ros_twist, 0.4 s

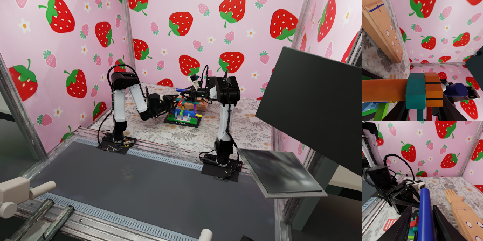R 306 8 217, -5 99 -11, 100 4 -3, 42. L 301 47 166, 88 -46 5, -4 2 100, 45. Camera -871 -350 872, 78 25 -58, 30 -95 0

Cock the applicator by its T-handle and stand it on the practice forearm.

right_twist: {linear: {x: 0.000, y: 0.000, z: 0.002}, angular: {x: 0.00, y: 0.00, z: 0.00}}
right_gripper: {position: 0.042}
left_twist: {linear: {x: -0.001, y: 0.001, z: -0.002}, angular: {x: 0.01, y: 0.01, z: 0.01}}
left_gripper: {position: 0.045}
